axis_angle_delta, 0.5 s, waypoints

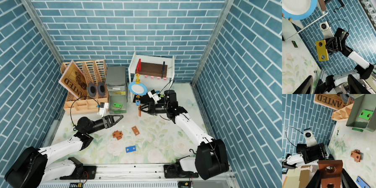R 284 -72 255, 14 96 -25, 32 -28 -90, 34. L 232 45 258, 32 -94 13, -49 -5 87, 59. Camera -128 -60 894, 64 -1 -77, -1 -100 1

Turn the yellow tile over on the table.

right position: 0.0 6.4 4.7; rotation: 0.74 -0.50 0.45 18.8; gripper: 2.8
left position: 0.6 0.8 1.8; rotation: -0.85 -0.12 0.51 6.5; gripper: 6.0
